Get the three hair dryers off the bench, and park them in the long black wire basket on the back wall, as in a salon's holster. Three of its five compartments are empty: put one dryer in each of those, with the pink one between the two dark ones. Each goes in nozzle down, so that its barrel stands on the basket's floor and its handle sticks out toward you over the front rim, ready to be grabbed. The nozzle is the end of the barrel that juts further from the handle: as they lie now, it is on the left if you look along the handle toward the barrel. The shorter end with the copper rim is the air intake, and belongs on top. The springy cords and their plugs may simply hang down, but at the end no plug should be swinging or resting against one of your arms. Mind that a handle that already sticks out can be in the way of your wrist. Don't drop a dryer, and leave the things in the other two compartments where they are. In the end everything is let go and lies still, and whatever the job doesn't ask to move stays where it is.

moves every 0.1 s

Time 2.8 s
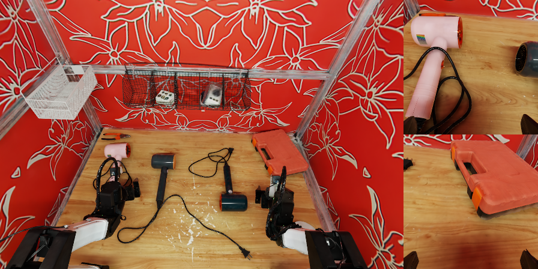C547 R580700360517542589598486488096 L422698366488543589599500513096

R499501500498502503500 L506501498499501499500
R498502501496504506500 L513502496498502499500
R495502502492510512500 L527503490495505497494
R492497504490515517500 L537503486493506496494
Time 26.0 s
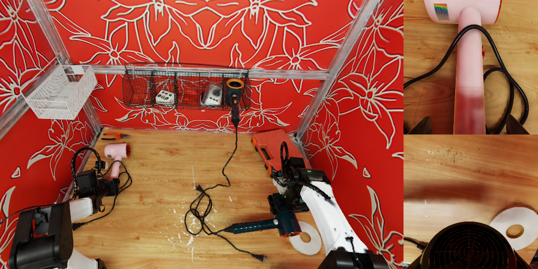C547 R579687328504600504599496511073 L402710371495566575600499507067

L496516538505501502495
L496503541507501503500
L498492536509501503500
L499491530508501502500
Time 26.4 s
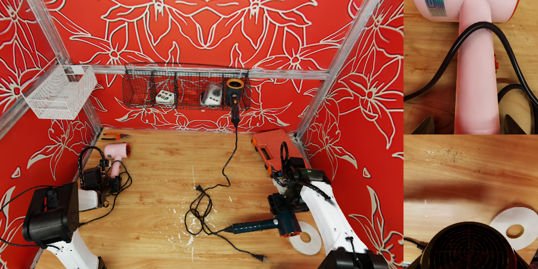C547 R579687328504600504599496511073 L400717380494565576600501507064

L501492520505501501500
L502493514504501500500
L502491511503501500500
L503492509503501500500
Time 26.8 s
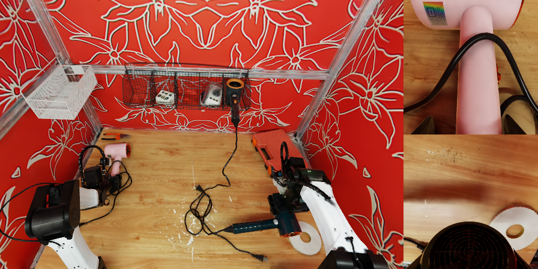C547 R579687328504600504599496511073 L399717382494563577600501507064

L503493509
L503493508
L503494507502500500460
L502497504501500500460
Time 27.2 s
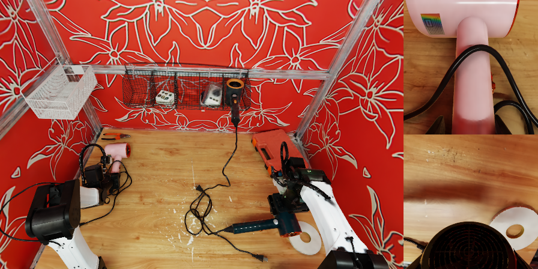C547 R579687328504600504599496511073 L400715383494562578600501506039

L501499502500500500460
L499499501500499500468
L499499501500500500468
L499499501500500500468
hold
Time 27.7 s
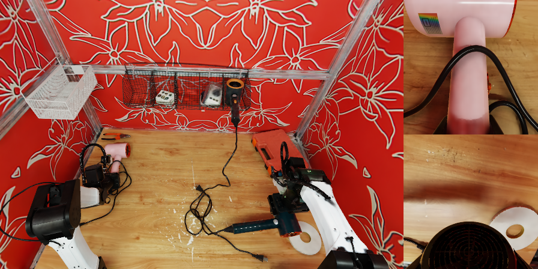C547 R579687328504600504599496511073 L400715384494562578600501506034

hold
hold
hold
L500491500
L500482501
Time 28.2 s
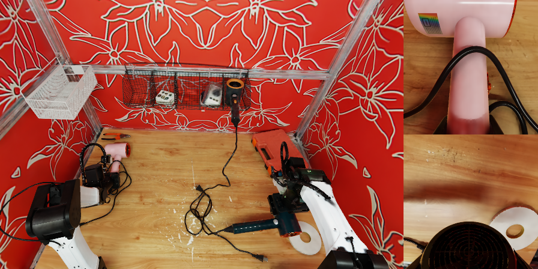C547 R579687328504600504599496511073 L400715384494562578600501506034

L501462500501500499490
L502442499
L520427500506500490490
L536414506512500482490
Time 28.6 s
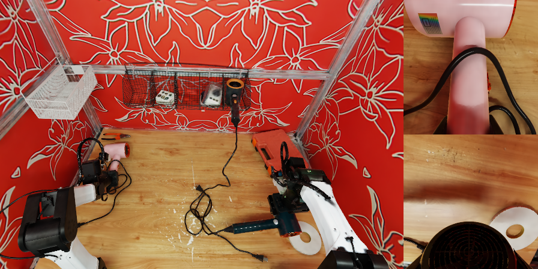C547 R579687328504600504599496511073 L403707381496568573600497508034

L552412507516501474490
L562416505516503468490
L565420501515504465490
L564421499513503464490
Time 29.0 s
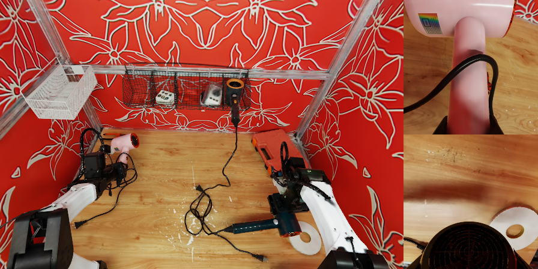C547 R579687328504600504599496511073 L420691379515564576594468509034

L564416499513504464490
L564409499514504464490
L564403500515505465490
L564400499515505465490
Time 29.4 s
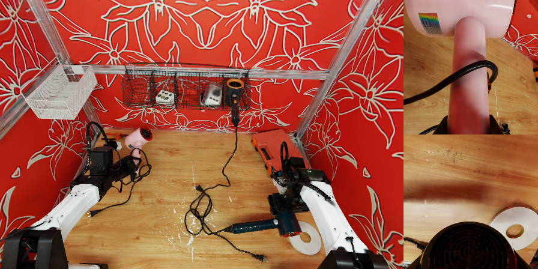C547 R579687328504600504599496511073 L437678377532557575581442509034

L563398498514506466490
L561397496514506466490
L559395495514505466490
L558393494514505465490
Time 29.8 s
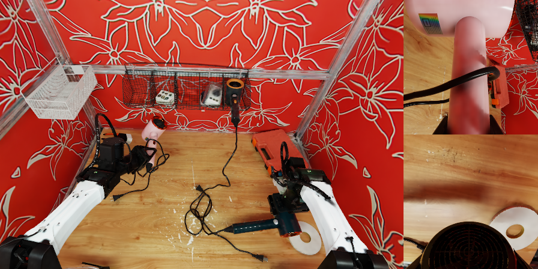C547 R579687328504600504599496511073 L459658375552544573557419509034

L557391494514505464490
L555387495515505463490
L549389498516504464490
L544393501516504465490
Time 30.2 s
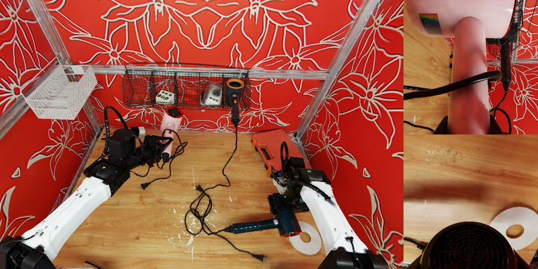C547 R579687328504600504599496511073 L477639373565529570531405511034

L534406507515503470490
L526415511514502473490
L515427513516501480490
L507434512517501484490
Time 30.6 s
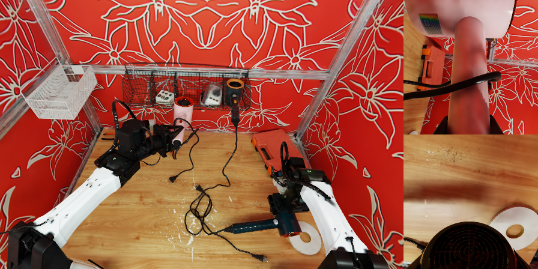C547 R579687328504600504599496511073 L486631377570521568514402515034

L501440506519500489490
L499441500520501491490
L499441495521501492490
L499440495522501492490
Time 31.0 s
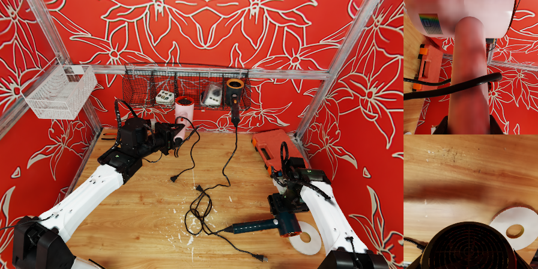C547 R579687328504600504599496511073 L487631379570520568510402518034

L499440495522501493490
L499441495522501493490
L499443495521501494490
L499450494519501494490
